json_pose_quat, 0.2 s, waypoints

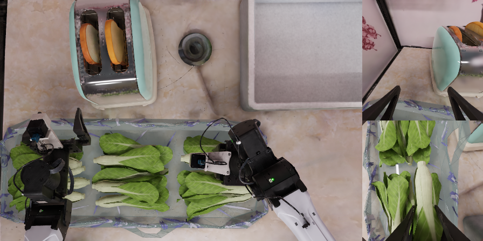R 303 -52 106, 3 49 -87, 100 -8 -2, 38. L 410 328 145, 93 9 -36, 10 -99 2, 94. Camera 366 10 953, 4 3 -100, 0 -100 -3
{"right": {"position": [0.303, -0.052, 0.106], "rotation": [0.177, -0.713, -0.654, -0.181], "gripper": 0.038}, "left": {"position": [0.410, 0.328, 0.145], "rotation": [0.021, -0.824, -0.047, -0.564], "gripper": 0.094}}

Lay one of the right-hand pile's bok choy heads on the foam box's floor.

{"right": {"position": [0.304, -0.050, 0.107], "rotation": [0.175, -0.715, -0.653, -0.181], "gripper": 0.033}}
